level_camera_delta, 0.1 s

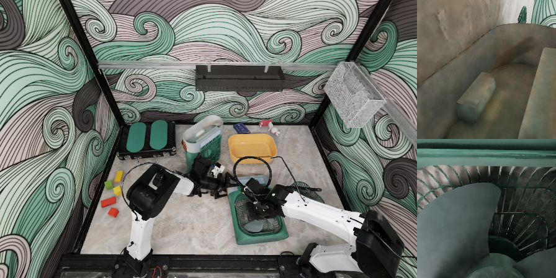R 197 821 304, -3 98 21, 99 1 13, 55. L 115 832 417, 92 38 -2, 38 -92 4, 88. Camera 884, 1 76 65, 100 -1 0

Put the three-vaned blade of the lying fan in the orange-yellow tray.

R504504496498500498483 L500502499499499501495
